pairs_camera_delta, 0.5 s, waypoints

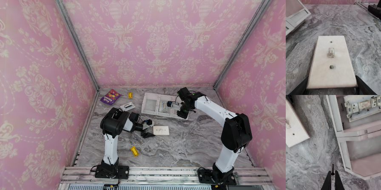R 258 141 885, -11 51 85, 44 -74 51, 5. L 79 265 931, 94 27 22, -5 74 -67, 70. Camera 897, -3 -65 -76

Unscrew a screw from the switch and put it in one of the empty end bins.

R: position x=+37 y=-34 z=+36 rotation rx=+5.5 ry=-10.8 rz=-5.5 grip=-5 | L: position x=+0 y=+0 z=+0 rotation rx=-0.1 ry=-0.2 rz=+0.1 grip=-19
